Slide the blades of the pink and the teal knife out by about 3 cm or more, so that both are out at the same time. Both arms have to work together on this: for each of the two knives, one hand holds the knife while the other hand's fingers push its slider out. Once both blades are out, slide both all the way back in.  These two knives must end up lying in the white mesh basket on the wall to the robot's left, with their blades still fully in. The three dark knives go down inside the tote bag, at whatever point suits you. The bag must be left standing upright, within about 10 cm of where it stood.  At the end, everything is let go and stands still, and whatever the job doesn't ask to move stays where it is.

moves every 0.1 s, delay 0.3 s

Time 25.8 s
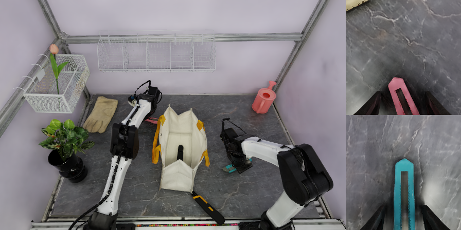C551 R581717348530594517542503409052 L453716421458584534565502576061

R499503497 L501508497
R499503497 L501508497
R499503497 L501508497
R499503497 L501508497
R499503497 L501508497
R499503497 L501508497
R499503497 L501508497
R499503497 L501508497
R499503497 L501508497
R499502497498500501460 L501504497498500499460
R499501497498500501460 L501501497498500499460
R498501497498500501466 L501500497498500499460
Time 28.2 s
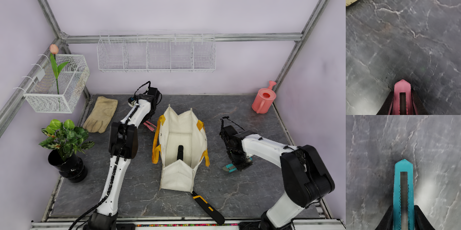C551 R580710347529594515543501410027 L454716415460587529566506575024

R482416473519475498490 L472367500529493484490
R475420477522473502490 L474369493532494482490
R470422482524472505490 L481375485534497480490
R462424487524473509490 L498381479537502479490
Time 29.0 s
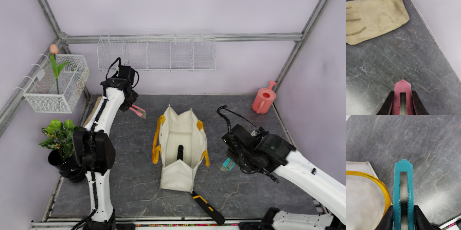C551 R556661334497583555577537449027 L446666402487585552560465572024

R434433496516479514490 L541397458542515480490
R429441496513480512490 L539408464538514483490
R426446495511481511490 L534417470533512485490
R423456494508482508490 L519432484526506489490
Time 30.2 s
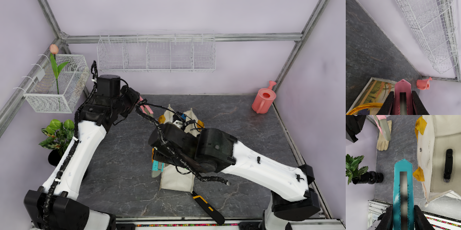C551 R486639325453573550586552504027 L465635383527551581555422530024

R462551496500491491490 L498492501503498500490
R471556496500492490490 L499500502
R471558498499493490490 L500502502
R478565499499494487490 L500502501
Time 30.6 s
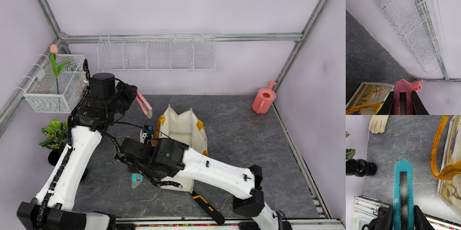C551 R468658323461582542592538511027 L464625381527541587553418522024

R485569500498495485490 L500502501
R495567499498495485490
R499561499498495486490 L501502501
R500549500498496489490
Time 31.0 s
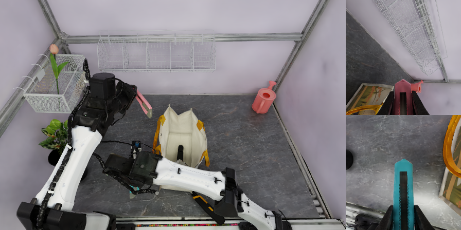C551 R462688322478591536597519514027 L464625381526541587553418523024

R498543501499497491490
R496531502500497495490
R494518503
R493506504501498503490
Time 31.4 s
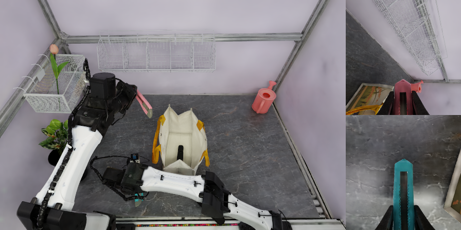C551 R464710321493595531599502515027 L464625381526541587553418523024

R492503504502498504490
R493502503501498504490
R492503503501498504490
R492503503501498504490
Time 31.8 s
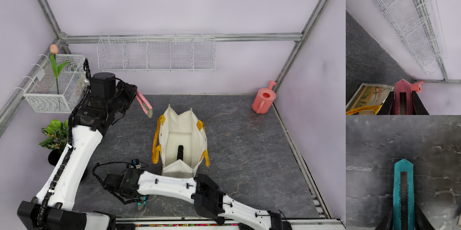C551 R464717321497595531599498516028 L464625381526541587553418523024

R493503503501498503490
R493503504501498503490
R493503503501498503490
R493503503501498503490
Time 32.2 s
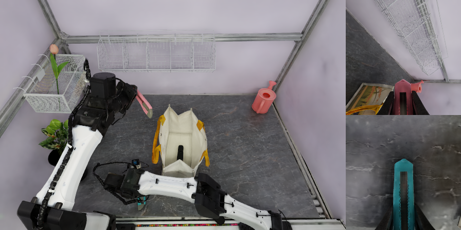C551 R464717321496595531599499516028 L464626381526542587553418523024

R493503503501498503490
R493502503501498502490
R493503503501498502490
R493503504501498502490
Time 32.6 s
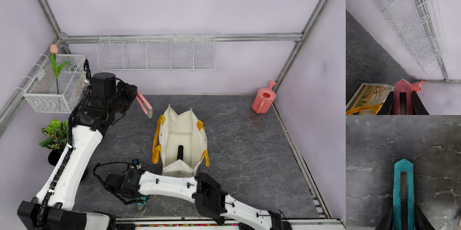C551 R464717321495595531599500516028 L464626381526542587553418523024

R493502503501498502490
R493502503
R494502503
R496502502
R498502502
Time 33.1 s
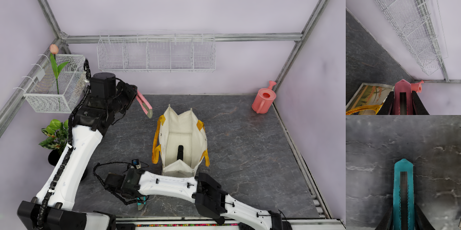C551 R463717321494595532599501517028 L464626381526542587553418523024

R498502502
R500502501
R500502501
R501502500
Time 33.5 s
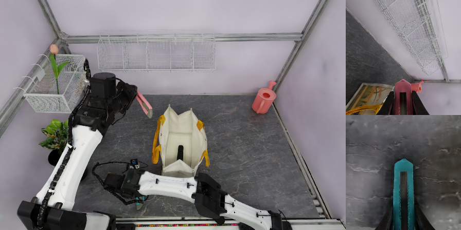C551 R463717321493594532598502518028 L464626381526542587553418523024

R501502500
R500502500
R501502500
R501502500
R502502499
R502502499
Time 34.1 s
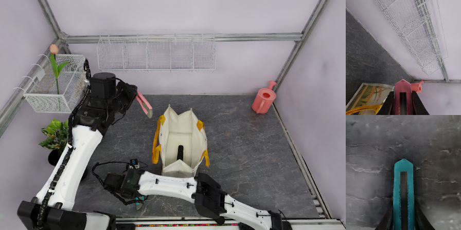C551 R462717321492594532598502518028 L464626381526542587553418523024

R502502500499500500523
R502502500499500499523
R501502499499500499520
R500502497
R500502497
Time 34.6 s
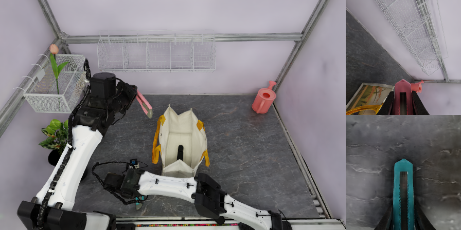C551 R462717322492594533598502518038 L464626381526542587553418523024

R501502498
R501502498
R500502498
R506486494
R512471490
R518464490
R524456490
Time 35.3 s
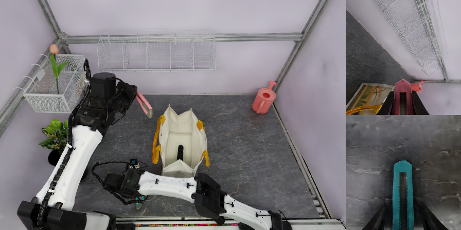C551 R462717322493594533598502518049 L464626381526542587553418523024

R516436477502494503505
R503415464504488507505
R495397453507480512500
R495387448508475515500
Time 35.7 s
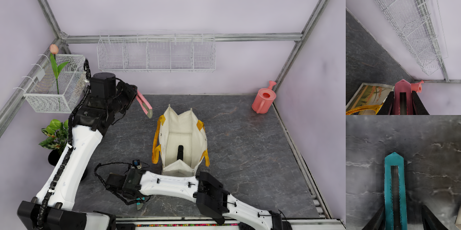C551 R467716319496595530598498518050 L464626381526542587553418523024

R507380461510474518500
R519381476512474519500
R533388498514478520500
R537391514515481522500
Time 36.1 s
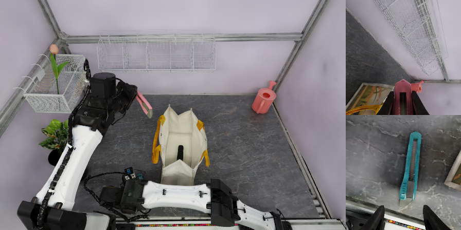C551 R465698303485595529593503538053 L464626381526542587553418523024

R544400529517486523500
R548406539518489524500
R556417547519494523500 L521499491509500500490
R560423549520496523500 L543499482519499499490
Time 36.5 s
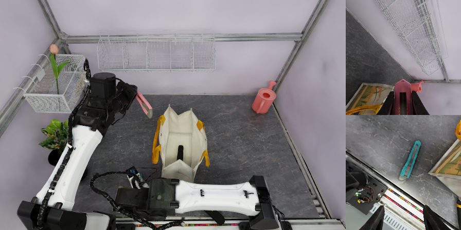C551 R476670298464589529578511561053 L464626381526542587553418523024

R564431547522498523500 L558499470527498497490
R567437544523500524500 L555488467533495493490
R571444540526501524500 L542477467535490486490
R572448537528502524500 L535474465534488481490
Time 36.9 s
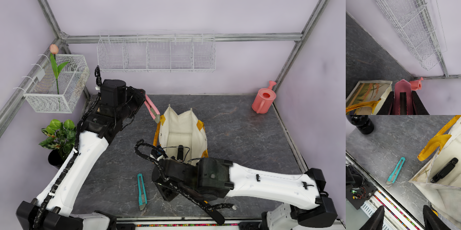C551 R493656310452580536574514566053 L475630377530537588555418516024

R569455535532502525500 L530479464529487476490
R565459533536502525500 L528482464524488472490
R543464529534501522500 L519484479518489475490
R520463525531499519500 L512489492512490480490
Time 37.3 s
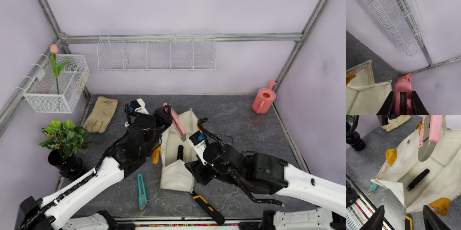C551 R517650323443565551574512567053 L498633363534511593549413492024

R502458515524497516500 L498489500508491487490
R498461507518497513500 L491491501505493492490
R501461501514498512500 L491493499504496496490
R505464500511500511500 L494498499502498499490
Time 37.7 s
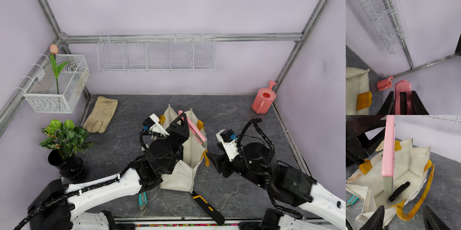C551 R532650333438542566574505567053 L509632356528489595529406480024

R507469500509501510500 L496502499
R508471499508502510500 L498505499
R508474499507502509500 L498506499
R506481499505502506500 L498504499
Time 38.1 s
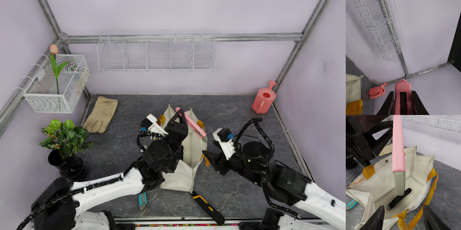C551 R530648334435538566572503569053 L507628356524484596524405478024

R503491500503501503500 L499502499
hold
hold
R501503501
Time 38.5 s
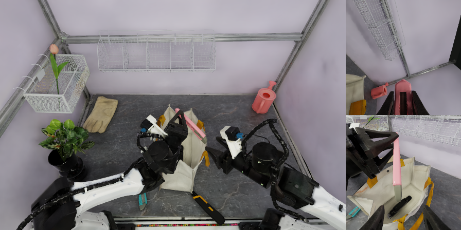C551 R531639333432527568572505569053 L507630356524485596526406478024

R501503501
R501502500
R501502500
hold
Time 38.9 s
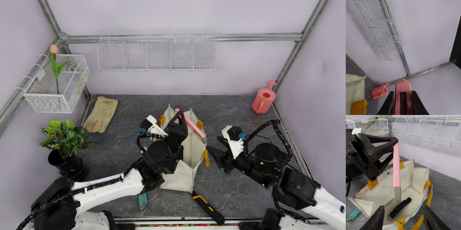C551 R532639333432526569572505569053 L507630356524485596527406478024

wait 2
R495501506494500494500
R489500513489500490500
R487498514487499489500
R489498510489498491500
